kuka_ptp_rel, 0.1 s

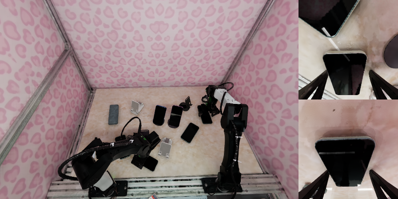R joints -6 138 117 -74 0 -5, 444 -350 14, -10 0 -100, -2 -100 0, 89. L joints -52 88 45 -46 -2 -110, 153 121 15, 4 1 -100, 86 -51 3, 89. Camera -103 89 875, 64 -2 -77, -3 -100 0

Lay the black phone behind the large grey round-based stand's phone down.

R: PTP_REL {A1 0.52, A2 -1.72, A3 -0.78, A4 -1.97, A5 -0.13, A6 0.79}
R: GRIP(90.4)
L: PTP_REL {A1 0.15, A2 -0.96, A3 0.69, A4 -1.61, A5 -0.01, A6 0.15}
L: GRIP(90.4)
